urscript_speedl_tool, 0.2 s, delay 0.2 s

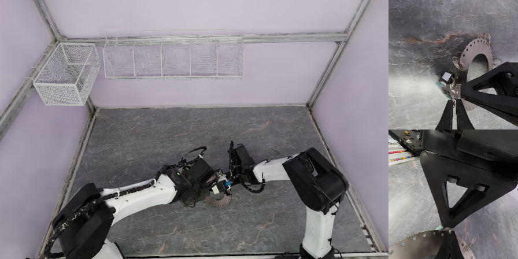R 37 800 370, -90 32 -28, -41 -47 78, 2. L 14 786 349, 24 92 32, 91 -32 26, 3. Camera 871, 0 77 64, 100 0 0

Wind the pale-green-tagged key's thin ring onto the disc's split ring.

speedl(in_tool([0.000, 0.000, 0.000, 0.00, 0.00, 0.00]), a=5) # right
rq_move(255) # right
speedl(in_tool([0.004, 0.028, -0.001, -0.12, 0.02, 0.00]), a=5) # left
rq_move(212) # left
